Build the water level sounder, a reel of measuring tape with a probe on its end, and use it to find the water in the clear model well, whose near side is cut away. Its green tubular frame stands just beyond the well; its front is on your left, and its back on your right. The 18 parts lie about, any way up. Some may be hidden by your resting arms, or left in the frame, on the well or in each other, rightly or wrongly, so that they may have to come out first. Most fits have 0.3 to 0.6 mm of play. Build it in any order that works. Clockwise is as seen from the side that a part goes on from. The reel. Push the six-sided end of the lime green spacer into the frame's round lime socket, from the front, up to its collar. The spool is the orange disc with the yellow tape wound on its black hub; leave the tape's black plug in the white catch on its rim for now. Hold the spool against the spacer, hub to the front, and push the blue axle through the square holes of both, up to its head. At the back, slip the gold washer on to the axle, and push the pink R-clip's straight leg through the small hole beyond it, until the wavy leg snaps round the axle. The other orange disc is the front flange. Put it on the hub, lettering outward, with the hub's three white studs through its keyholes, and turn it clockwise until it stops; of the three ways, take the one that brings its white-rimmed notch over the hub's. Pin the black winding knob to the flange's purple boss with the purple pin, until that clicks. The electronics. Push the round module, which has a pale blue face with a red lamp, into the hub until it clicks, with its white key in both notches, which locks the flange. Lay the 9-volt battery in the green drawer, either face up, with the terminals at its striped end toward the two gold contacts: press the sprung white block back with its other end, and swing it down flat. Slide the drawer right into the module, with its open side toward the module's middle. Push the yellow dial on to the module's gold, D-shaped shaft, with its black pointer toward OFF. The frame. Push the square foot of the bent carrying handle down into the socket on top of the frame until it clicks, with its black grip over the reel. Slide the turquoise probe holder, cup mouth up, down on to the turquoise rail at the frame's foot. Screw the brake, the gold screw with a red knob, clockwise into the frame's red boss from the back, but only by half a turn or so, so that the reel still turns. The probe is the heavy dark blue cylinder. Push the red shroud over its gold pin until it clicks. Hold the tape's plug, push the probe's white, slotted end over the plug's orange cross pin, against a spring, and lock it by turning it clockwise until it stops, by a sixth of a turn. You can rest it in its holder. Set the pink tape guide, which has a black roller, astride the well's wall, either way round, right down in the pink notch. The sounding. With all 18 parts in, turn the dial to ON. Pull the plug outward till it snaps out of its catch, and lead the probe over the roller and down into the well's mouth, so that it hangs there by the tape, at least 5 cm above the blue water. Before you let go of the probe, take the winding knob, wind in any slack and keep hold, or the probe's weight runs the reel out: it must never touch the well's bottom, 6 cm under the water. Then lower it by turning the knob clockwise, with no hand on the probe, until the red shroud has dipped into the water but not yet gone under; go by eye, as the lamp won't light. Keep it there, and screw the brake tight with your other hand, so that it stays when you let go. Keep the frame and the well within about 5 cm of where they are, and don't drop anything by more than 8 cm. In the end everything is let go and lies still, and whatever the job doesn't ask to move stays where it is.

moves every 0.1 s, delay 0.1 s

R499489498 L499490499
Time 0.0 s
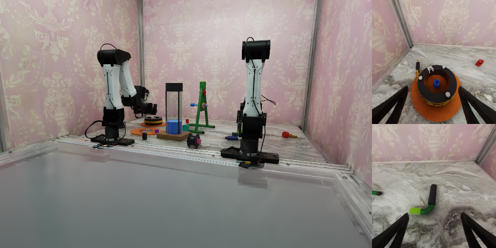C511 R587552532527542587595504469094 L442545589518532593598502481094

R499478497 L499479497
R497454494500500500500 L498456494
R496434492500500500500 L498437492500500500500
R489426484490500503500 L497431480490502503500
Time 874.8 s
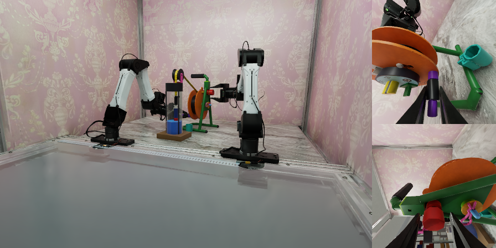C511 R533516557412500547499600498054 L500548563598517487479587456023

R503498506506504497500
R503498506505504498500
R502498505503503499500
R507498501502503499500 L500500500500500500514
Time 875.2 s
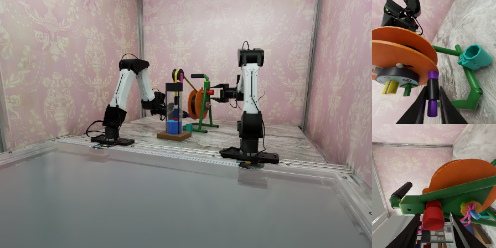C511 R533516557412500548501600501054 L500548563598517487479587456023

R512498497 L500500500500500500509
R518498491
R522498486 L499504500498499502500
R517499485 L499504500
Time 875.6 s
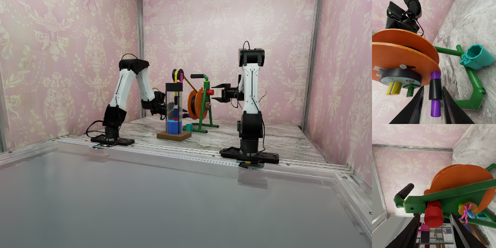C511 R537515558414500551502600503054 L500547563598516486480588457034

R511500482 L499504500
R507501481500497501500 L499504500
R507501480499497501500 L499504500
R507500482 L499504500
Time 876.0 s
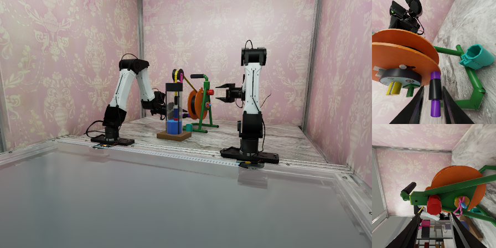C511 R541515555414500551502600503054 L500547563598516486480588457033

R505498484 L500503500
R504499485 L500503500
R504500485 L499503500
R505501485 L499503501
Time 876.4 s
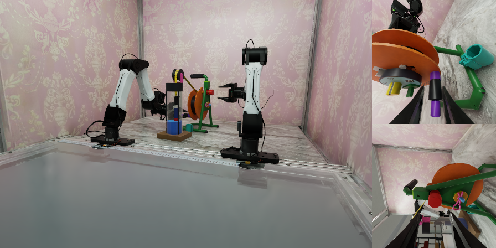C511 R544515552414500550503600504054 L500547563598516486479588458033

R504501486 L499503500
R502501489 L500503500
R500501491 L500503500
R499502492 L499503501
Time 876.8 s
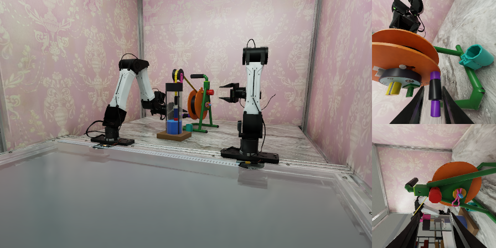C511 R545515550413500550503600505054 L500547563598516486479588457033

R499502492 L499503501
R499502493 L499503501
R500501494 L500503500
R500500497 L500503500
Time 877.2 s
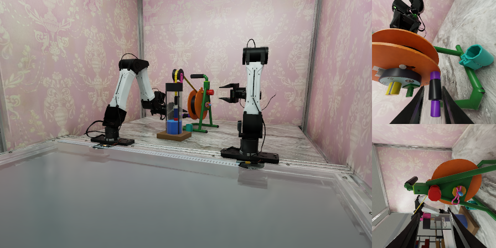C511 R545515549413500549502600503054 L500547563598516486479588457033

L500503500
L499503500
L500503500
L500502500
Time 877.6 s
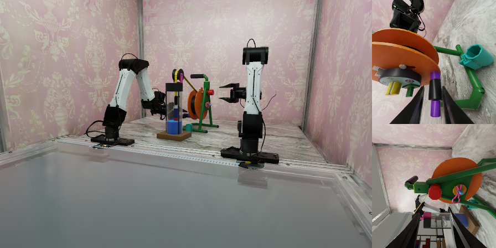C511 R545515548413500549501600503054 L500547563598517486479588457033

L500502500
L499502500
L497503500499499501511
L495504499499499501511
L488504499499499501506
L481506498498498501500
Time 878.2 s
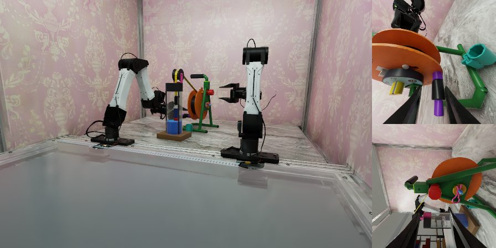C511 R545515548413500549501600502054 L500546563598516487480589458043

L470504500497495501500
L464502501497494501500
L472504498497496501500
L478506496495497501500
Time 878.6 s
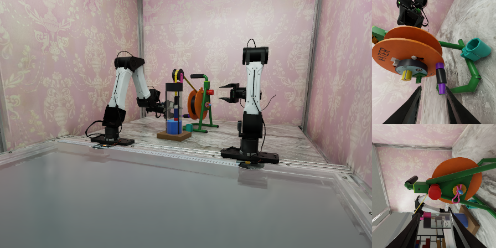C511 R545515548413500549501600502054 L491542567599516497484590460043

L481510493493498501500
L481510494492498501500
L482508496492497501500
L485508495492498501500
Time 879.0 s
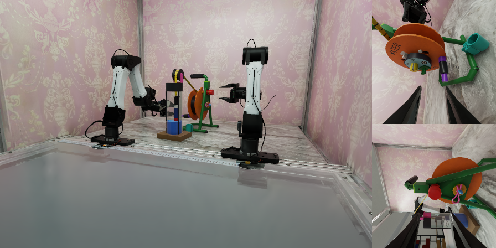C511 R545515548413500549501600502054 L487541569599516501486591460043

L488510493492499501500
L488511493491499501500
L489512493491499502500
L489512493490499501500
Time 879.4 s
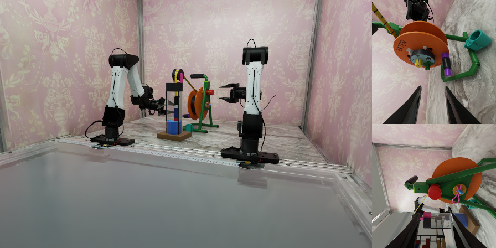C511 R545515548413500549501600502054 L484539570599515505488591461043

L490513493490499501500
L492516492490500502500
L494516491490500502500
L496515490491501502500
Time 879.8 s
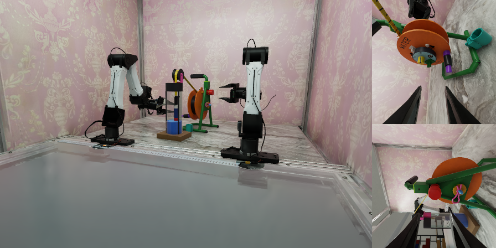C511 R545515548413500549501600502054 L482538571599515507489591460043

L496516490491501501500
L496518491490501502500
L496518491490501502500
L497515493492501501500
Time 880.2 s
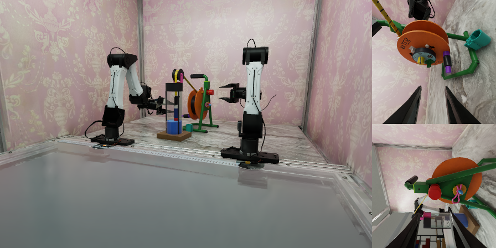C511 R545515548413500549501600503054 L482539570599516507489590459043

L498512494494501501500
L499509495495501500500
L500507497496501500500
L500505498
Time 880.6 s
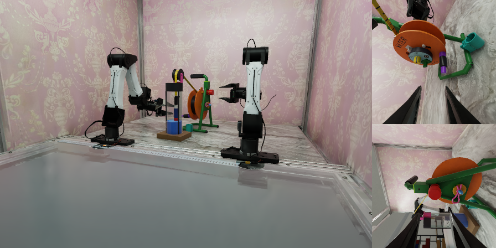C511 R545515548413500549501600503054 L481541569598517506488588455043

hold
hold
hold
hold
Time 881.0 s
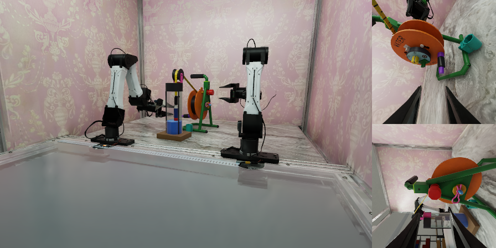C511 R545515548413500549501600502054 L481542568598517505488587453043

hold
hold
hold
hold
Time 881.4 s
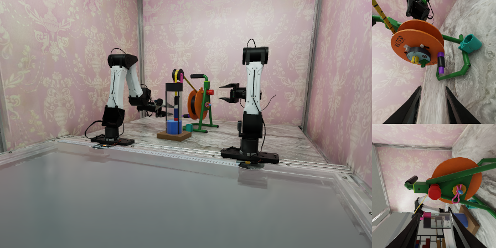C511 R545515548413500549501600502054 L481542568598517505488587453043

hold
hold
hold
hold
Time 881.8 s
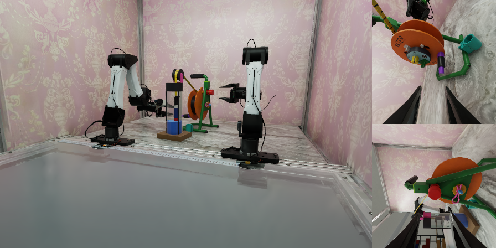C511 R545515548413500549501600502054 L481542568598517505488587453043

hold
hold
hold
hold
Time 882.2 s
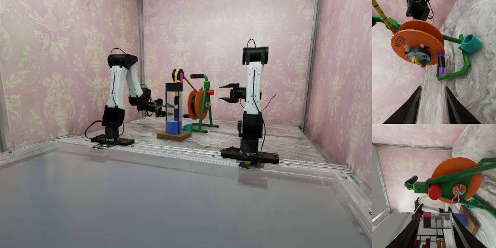C511 R545515548413500549501600502054 L481542568598517505488587453043

hold
hold
hold
hold
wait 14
done
